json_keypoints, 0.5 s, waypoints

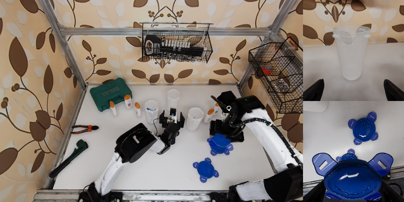R 223 -247 196, 0 0 -100, -25 -97 0, 87. L 437 -52 80, 98 -16 -9, -16 -99 2, 94. Camera -119 61 887, 63 1 -78, 0 -100 -1
{"right": {"points": [222.9, -247.3, 315.9, 236.1, -194.9, 196.1, 209.5, -298.6, 195.6]}, "left": {"points": [318.6, -33.2, 91.5, 427.8, -108.1, 81.1, 445.4, 4.3, 79.1]}}

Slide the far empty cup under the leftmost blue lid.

{"right": {"points": [224.8, -247.1, 313.9, 236.4, -197.2, 193.9, 210.7, -296.3, 193.9]}, "left": {"points": [350.8, -40.5, 66.8, 463.8, -110.5, 68.1, 476.4, 3.0, 66.9]}}
